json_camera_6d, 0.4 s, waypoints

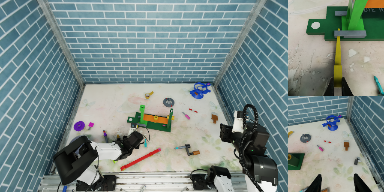R 398 145 676, 15 -30 94, 98 15 -11, 52. L -64 261 909, 12 -9 99, 98 14 -11, 13. Camera 903, 1 -64 -77
{"right": {"position": [0.398, 0.145, 0.676], "rotation": [0.106, -0.942, -0.320, 0.983, 0.148, -0.110], "gripper": 0.052}, "left": {"position": [-0.064, 0.261, 0.909], "rotation": [0.129, -0.987, -0.101, 0.984, 0.139, -0.107], "gripper": 0.013}}

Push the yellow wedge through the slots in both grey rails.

{"right": {"position": [0.398, 0.145, 0.676], "rotation": [0.105, -0.942, -0.320, 0.983, 0.147, -0.110], "gripper": 0.052}, "left": {"position": [-0.060, 0.250, 0.917], "rotation": [0.133, -0.986, -0.100, 0.983, 0.144, -0.112], "gripper": 0.011}}
